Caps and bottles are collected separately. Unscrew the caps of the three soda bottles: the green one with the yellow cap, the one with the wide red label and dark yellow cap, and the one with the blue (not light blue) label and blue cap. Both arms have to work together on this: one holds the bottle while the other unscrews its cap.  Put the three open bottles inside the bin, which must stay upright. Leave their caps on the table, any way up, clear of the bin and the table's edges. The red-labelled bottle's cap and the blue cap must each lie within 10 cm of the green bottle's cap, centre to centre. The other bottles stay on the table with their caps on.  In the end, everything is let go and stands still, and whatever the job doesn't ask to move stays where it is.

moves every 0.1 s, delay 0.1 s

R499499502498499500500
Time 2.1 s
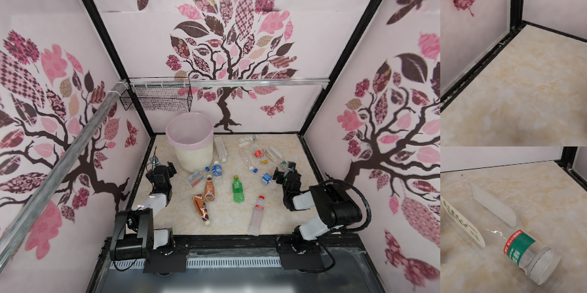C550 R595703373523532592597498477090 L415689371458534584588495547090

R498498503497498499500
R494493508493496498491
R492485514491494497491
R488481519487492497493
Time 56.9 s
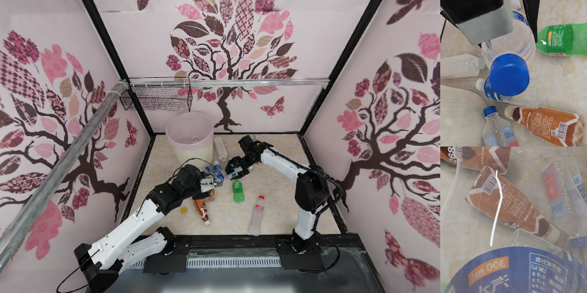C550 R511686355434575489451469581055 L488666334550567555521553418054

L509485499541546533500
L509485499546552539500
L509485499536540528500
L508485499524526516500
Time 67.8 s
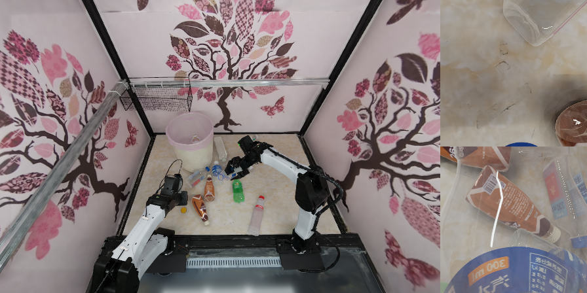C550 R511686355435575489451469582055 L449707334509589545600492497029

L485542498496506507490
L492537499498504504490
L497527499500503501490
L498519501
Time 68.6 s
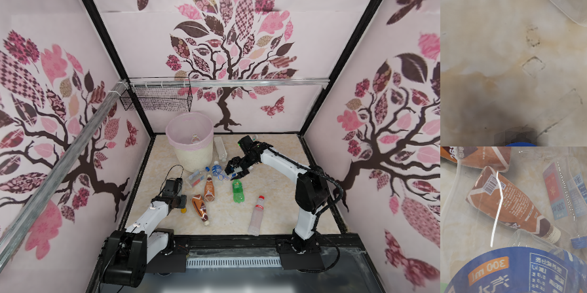C550 R511686355435575489451469582055 L444721335505591541599500490030

L498511491497498500511
L498511491497498500500
L498509492497498500500
L499505495
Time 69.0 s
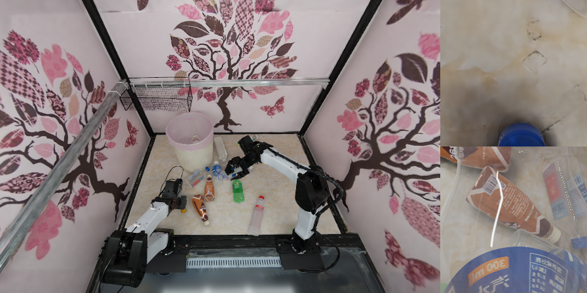C550 R511686355435575489451469582055 L444722334505591540599500490041

L499498496
L499492495
L504479492502502499507
L508469490504504499507
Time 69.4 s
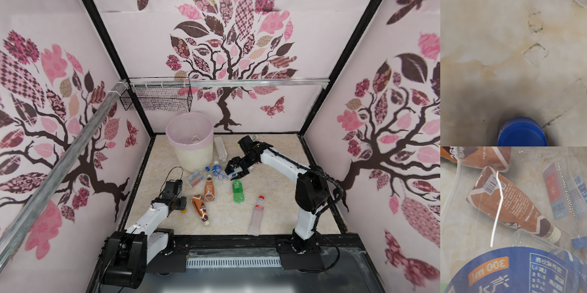C550 R511686355435575489451469582055 L444722333505591540600499490043

L518460492508510499510
L526457494511514499507
L530459496512516498500
L530461498513515498500
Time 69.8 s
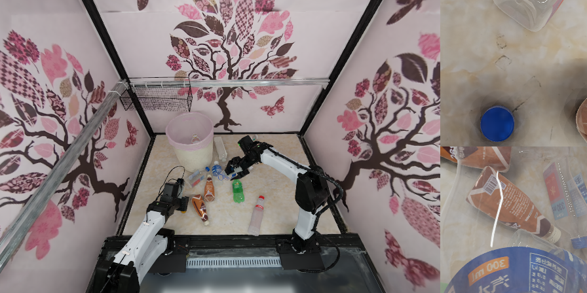C550 R511686355435575489451469582055 L450711332512585551598499479054

L530460501514514496500
L532459504516515495500
L533455506518514494500
L535452508519514493500
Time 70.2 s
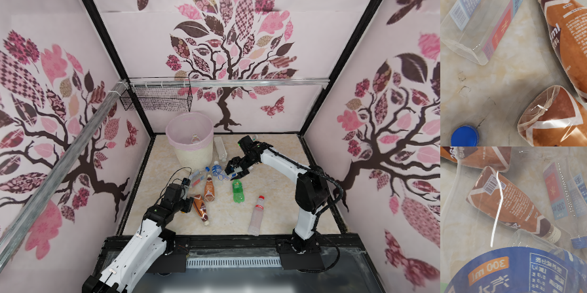C550 R511686355435575489451469582055 L459701331525576560593499462054

L538446510521514491500
L539442512523513488500
L541438513524512486500
L543435513524512485500
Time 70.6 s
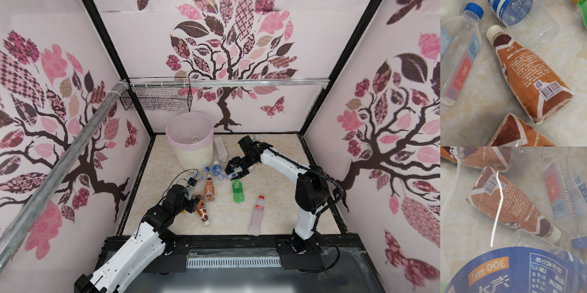C550 R511686355435575489451469582055 L471691331541565564585499447054

L544431513525511483500
L545429514525510482500
L544432515523509481500
L544433516522507481500
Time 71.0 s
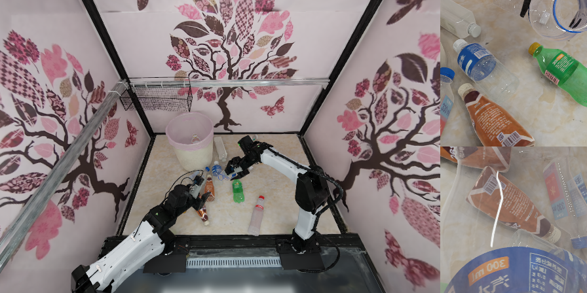C550 R511686355435575489451469582055 L483679332556548567577500436054

L540440518519505483500
L535447517516504484500
L526453516513502486500
L520460514511501488500
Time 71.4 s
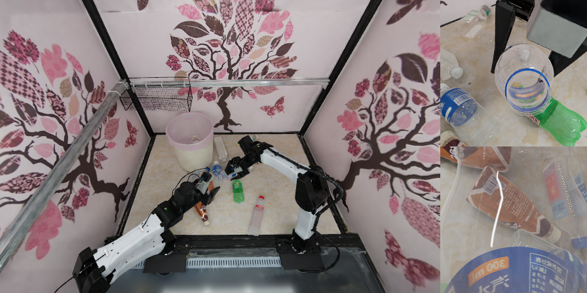C550 R511686355435575489451469582055 L494673336564537567572500431054

L517466512509501491500
L515468510508500491500
L514470509508500492500
L512472508507500493500
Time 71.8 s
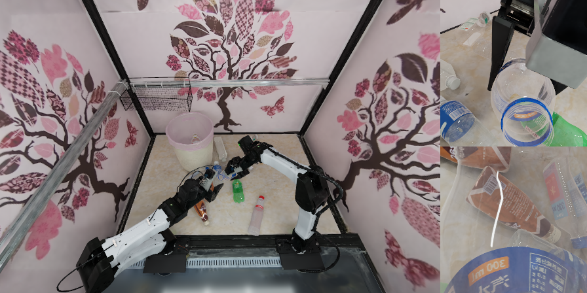C550 R511686355435575489451469582055 L498673340565535567572499431054

L510474507506500494500
L509476507505500494500
L509477507505500495500
L508477506505500495500
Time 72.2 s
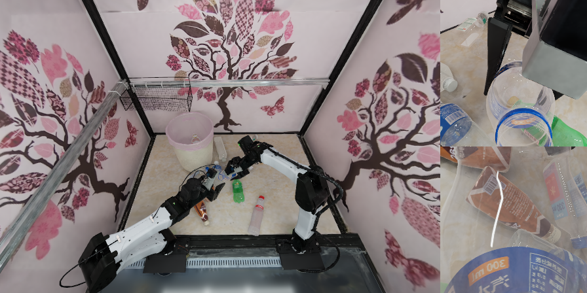C550 R511686355435575489451469582055 L499674341565535567572499430054

L507475505506500494500
L506473504506500494500
L506472504506500494500
L505473504506500494500
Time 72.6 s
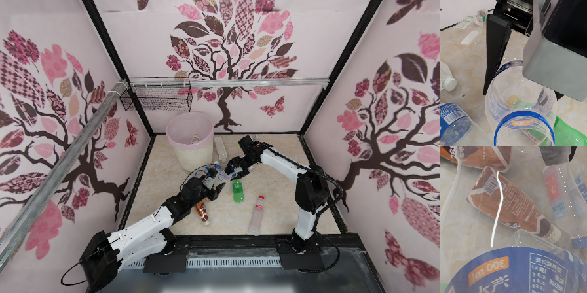C550 R511686355435575489451469582055 L500674341565536567572499430054

L505473504506500494500
L504478503505500495500
L503485501504500496500
L502492500
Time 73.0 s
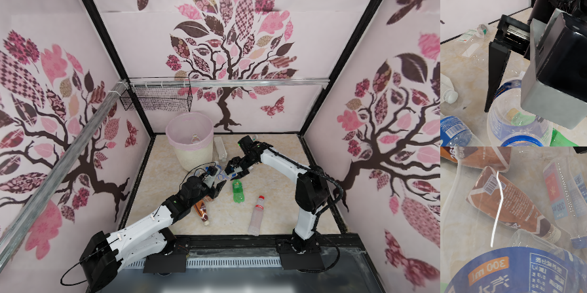C550 R511686355435575489451469582055 L501669342567531568572499430054

L501496499
hold
hold
hold
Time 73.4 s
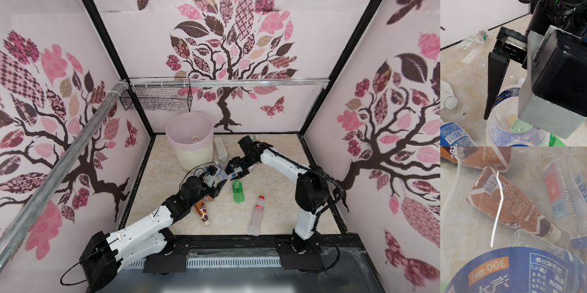C550 R511686355435575489451469582055 L501668342567528568572499430054

hold
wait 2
L498504501499499501492
L496507501499499501492
L496507501499499501461
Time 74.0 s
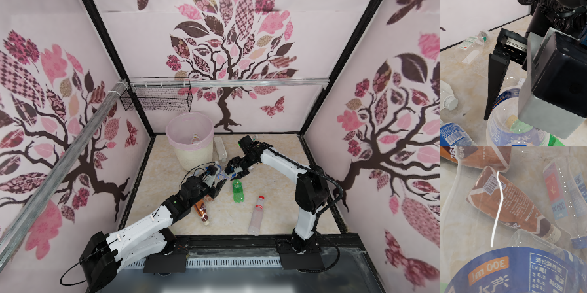C550 R511686355435575489451469582055 L501667342567528569572499430049

L497507501499499501466
L497508500499499501481
L498508500499499501490
L497508501499499501490
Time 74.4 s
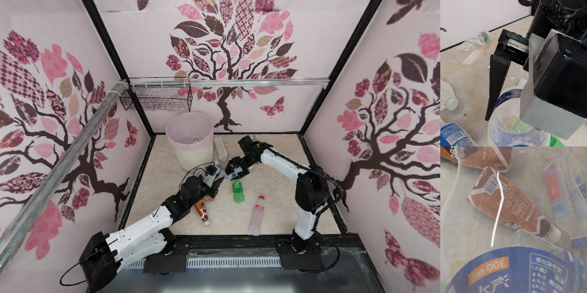C550 R511686355435575489451469581055 L501667342567528569572499431022

L497508501499499501491
L497508501
L498508500
R500499501500500500524 L498507500
R499499500499500500524 L498507500
R499499500499500500517 L499505500
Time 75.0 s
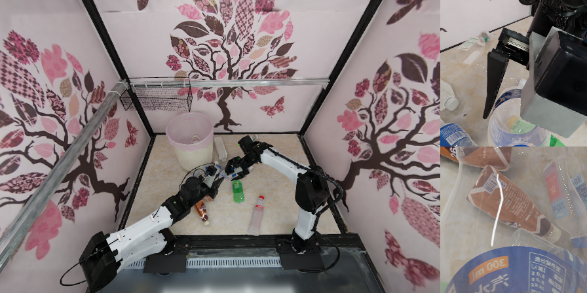C550 R511686355435575489451469581069 L501668342567528569572499431022

hold
hold
hold
R503494503500501500500
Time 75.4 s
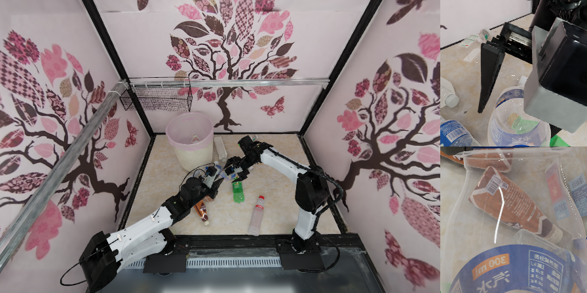C550 R511686355435575488450470581077 L501669342566528569572499431022

R507490504500502500500
R517481505500506500500 L496495496
R525473505499508500500 L493491493
R530466505498513499507 L485476489
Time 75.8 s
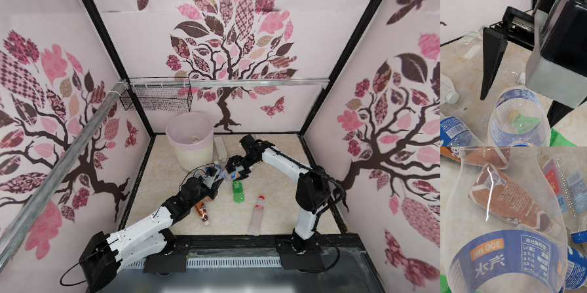C550 R514684356435575490453471583077 L500670342566530569572499431022

R532464505495516497507 L479464488501498499490
R526475503493516496507 L478455494501496500490
R521487501490516494500 L480454499500496500490
R517497500489516493500 L481460505497495502490
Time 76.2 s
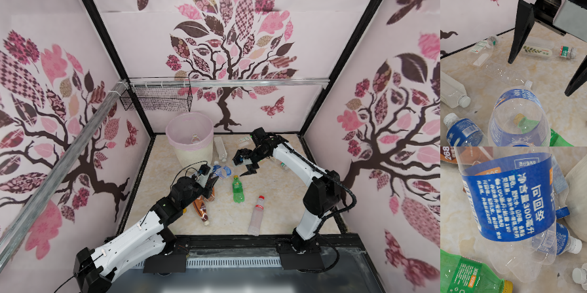C550 R522673358434575497465473590086 L494658340564526572575499434022

R516501500489516492500 L482465508496494503490
R515500502491516492500 L485466509496495503490
R515500502492516492500 L487466510496495503490
R513499502494514493500 L490477508496497503490
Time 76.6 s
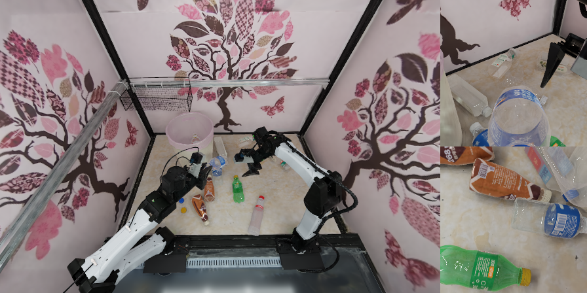C550 R525673357437577496477486596086 L487643343557526578581499441022

R512500502494514493500 L490475508497497502490
R512501502494514493500 L489473509497496502490
R512502502493515493500 L487463511498495501490
R511501502495513494500 L490466508499497500490
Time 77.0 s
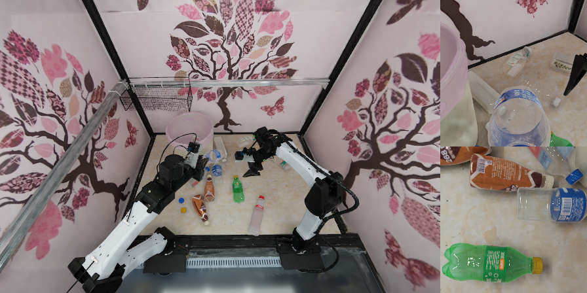C550 R528674357440580496488495599087 L484635349551531580585499447022

R511502501495513493500 L488470510498496501490
R512504500495514493500 L486474512497496502490
R512506499493515492500 L484469515497494502490
R511507499494513493500 L488476510498496501490
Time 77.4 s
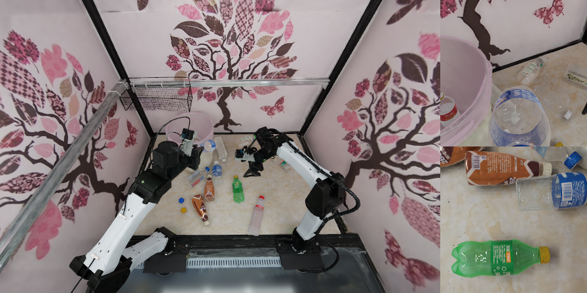C550 R529674357443582498499502600087 L478624354544532584589498454022

R511510498493513492500 L486479512497495502490
R511512497493514492500 L481483517496494502490
R512514496492515491500 L476481524495491503490
R511513496493512492500 L483487516497495502490
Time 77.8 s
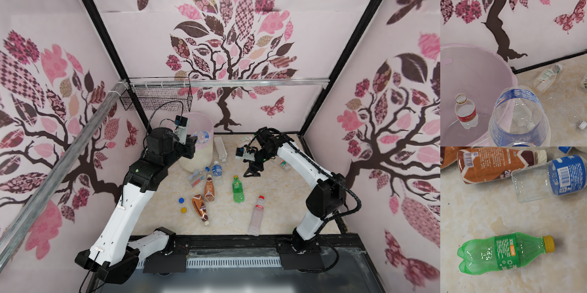C550 R531674356446584499511509599087 L472616361536534587593498463022

R511513497493513492500 L483494515496495502490
R511514496493514492500 L479498518495494503490
R511515494492515491500 L473495526495491503490
R510513495494512492500 L481497521496494503490
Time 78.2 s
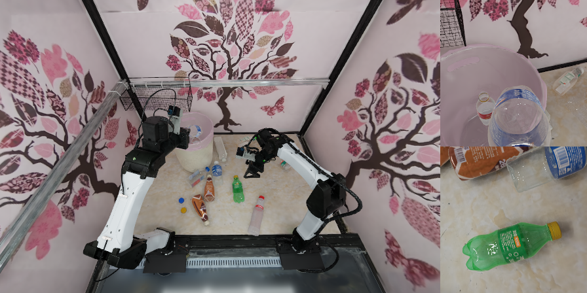C550 R533676356449586499524516596087 L464614368526539588596498473022

R510512495494514492500 L480502520495495503490
R511514494493516491500 L477503521495494503490
R511515494493515491500 L478501521496494503490
R512516494492518490500 L484502518497496503490
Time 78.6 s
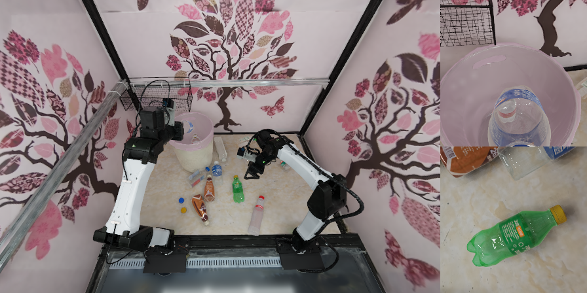C550 R535678354453588499537521590087 L456614376516544588599498483022

R513517493491520489500 L488503513497498503490
R514519492490523488500 L492499507
R515519491490525488500 L496497503
R516519491490526487500 L501497500
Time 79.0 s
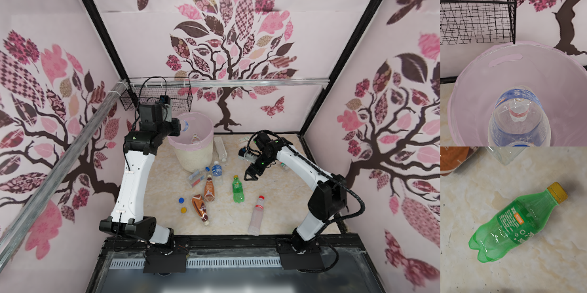C550 R537682352459591498555527579087 L451616381512548587599499488022

R517519491491526487500 L501496499
R515519492491526487500 L501496500
R515520492492527486500 L502496500
R513521493492527486500 L502496500
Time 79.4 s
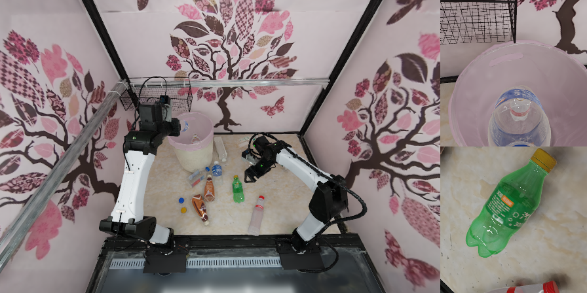C550 R540686350467594497574529560087 L451616381511548587599499487022

R512522494493527486500 L502498500
R509523497494527485500
R507524498494527485500
R501525502495527484500
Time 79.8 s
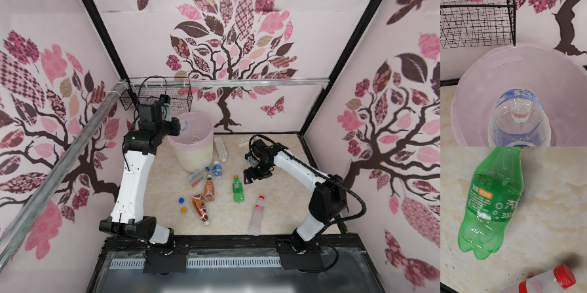C550 R541690347475597496589525538087 L451615381512547588599501487022

R497529504495527483500
R486525510496526482500
R478516516499523483500
R482507517501518486500
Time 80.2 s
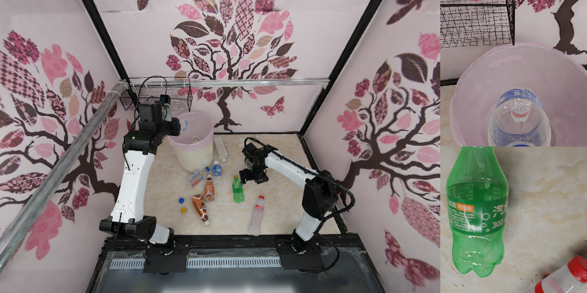C550 R537695347486599493598515514087 L451615381512547587599501486022

R488504514502514488500
R494504509500511488500
R493504509500508489500
R493506508500506490500
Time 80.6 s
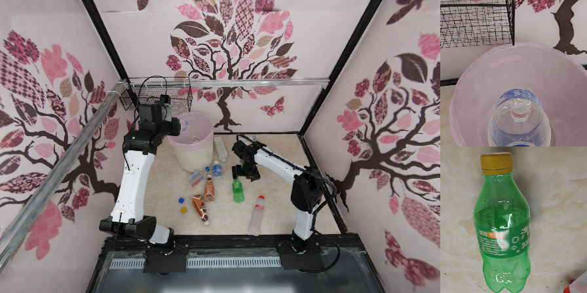C550 R530694352491599495600509501087 L451615381512547587599501486022

R496507505500504490500
R500508504500503491500
R501507504501502491500
R501507504501501492500
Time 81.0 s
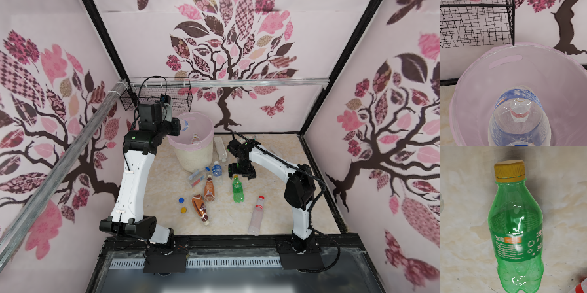C550 R526693353493600495600506497087 L451615381512547587599501486022

R499507506501501492500
R498507506501501492500
R500509505501501492500
R503510503501500492500
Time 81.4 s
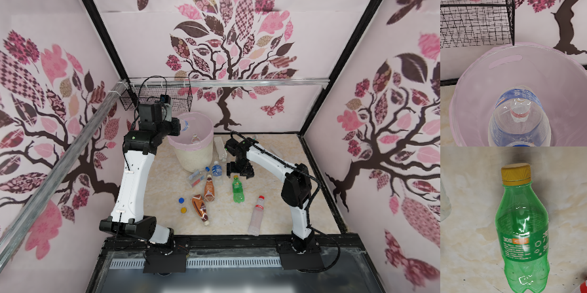C550 R524692354494600495600505495087 L451615381512547587599501486022

R506510502501500493500
R506509503501499493500
R505509504502499493500
R505509504502499493500
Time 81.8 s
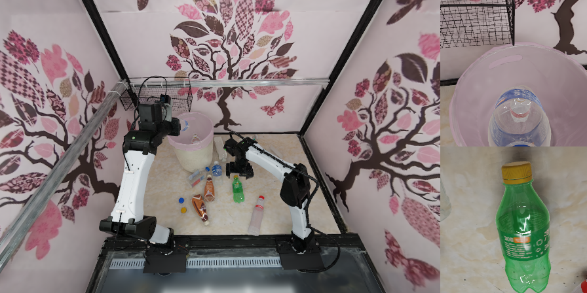C550 R524692354496600495600504495087 L451615381512547587599501486022

R504509504502499495500
R503506502501500496500
R502502502
hold
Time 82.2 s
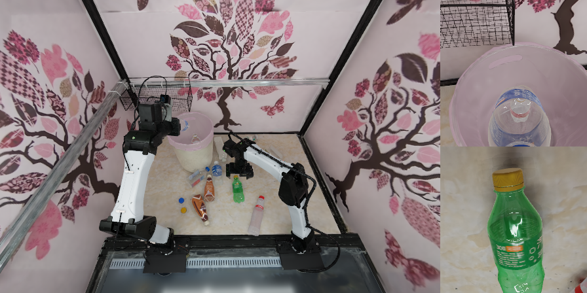C550 R525694355501600496600499496087 L451615381512547587599501486022

hold
hold
hold
hold
hold
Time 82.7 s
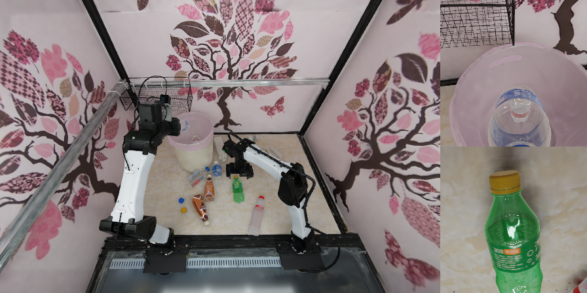C550 R525695355502600496600498495087 L451615381512547587599501486022

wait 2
R500504495500499501500 L498509503496499501490
R500507491500498501500 L496518505493498503490
R501515483500496501500 L495532511488497506490
R502517477500495501500 L494544515484496508490
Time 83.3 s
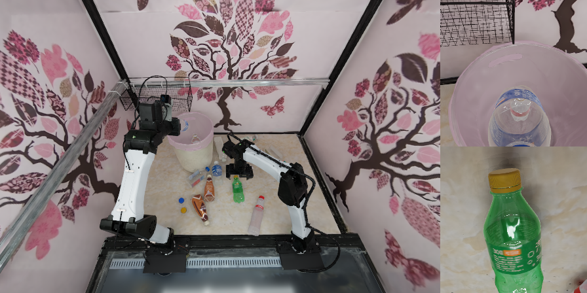C550 R525697354503600495600497496087 L451616382512549586599501486022

R500512479502495503500 L493544515484496508490
R498511482504495505500 L493545515483497509490
R497514484504494505500 L494543513484498509490
R498517484504495505500 L494539512485498509490
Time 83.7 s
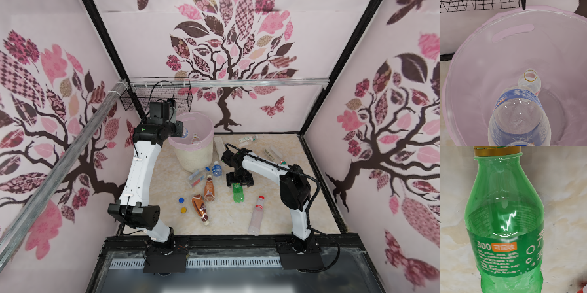C550 R526705346505600493600495501087 L450629387506563578599504489022

R497519489503495505500 L495543512484499509490
R497521494503496505500 L495545513483499510490
R496518498504497505500 L495543512483499510490
R497517499503498505500 L496545512482499510490
